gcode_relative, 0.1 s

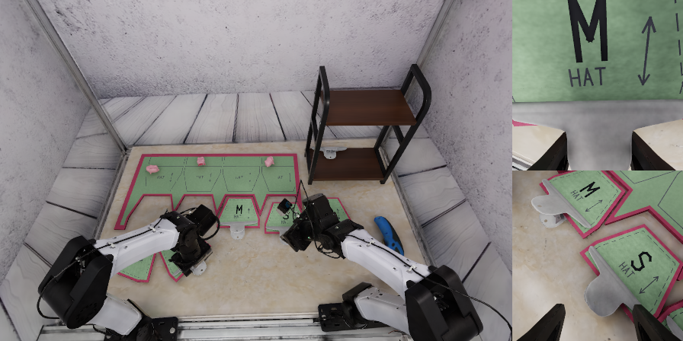R 247 -150 84, 43 45 -78, 72 -70 -1, 63. L 180 156 32, -4 1 -100, 69 -72 -3, 50. Camera -135 -36 892, 62 -2 -79, -7 -100 -3

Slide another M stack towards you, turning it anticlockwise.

T1 G91 G1 X-7.2 Y10.3 Z0.2 A0.2 B0.0 C2.6 S63.6
T2 G91 G1 X0.8 Y-1.2 Z0.0 A0.0 B0.0 C2.5 S34.7
